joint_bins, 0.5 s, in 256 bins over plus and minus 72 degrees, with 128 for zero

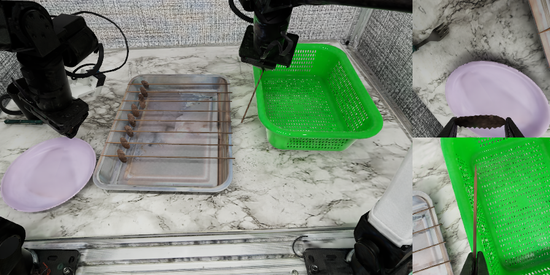R joints 28 99 86 -52 20 45, 387 -165 167, 49 -14 -86, -36 -93 -5, 1. L joints -20 83 62 -67 -20 10, 252 274 116, 15 31 -94, -47 -81 -34, 45. Camera -124 -39 500, 66 2 -75, 0 -100 -2

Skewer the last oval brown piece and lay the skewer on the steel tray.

136 126 122 139 113 103 0 126 118 117 152 121 162 122
